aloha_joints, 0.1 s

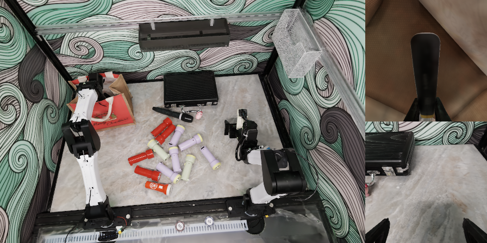R joints -1 90 23 40 -1 1, 387 -306 78, 90 1 -44, 1 -100 -2, 93. L joints 4 142 131 -68 -1 -47, 525 341 58, 20 2 -98, 76 -63 14, 18. Camera -111 -27 979, 50 -2 -87, -7 -100 -2
[0.066, 2.483, 2.285, -1.184, -0.014, -0.822, 0.20, -0.022, 1.563, 0.398, 0.703, -0.026, 0.011, 1.00]

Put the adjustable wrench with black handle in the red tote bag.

[0.066, 2.535, 2.286, -1.195, 0.054, -0.824, 0.00, -0.022, 1.563, 0.398, 0.703, -0.026, 0.011, 1.00]
